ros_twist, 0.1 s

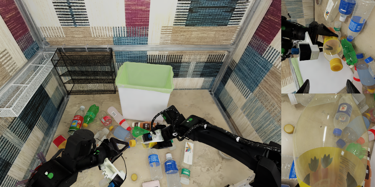R 256 -18 150, 9 61 -79, 94 20 26, 53. L 177 112 258, 43 -75 -51, -14 50 -85, 52. Camera -64 62 804, 70 -5 -71, -5 -100 1

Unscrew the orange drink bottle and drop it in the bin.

right_twist: {linear: {x: -0.006, y: -0.024, z: 0.015}, angular: {x: 0.12, y: -0.14, z: 0.09}}
right_gripper: {position: 0.013}
left_twist: {linear: {x: 0.000, y: -0.017, z: -0.008}, angular: {x: 0.04, y: -0.05, z: -0.06}}
left_gripper: {position: 0.054}
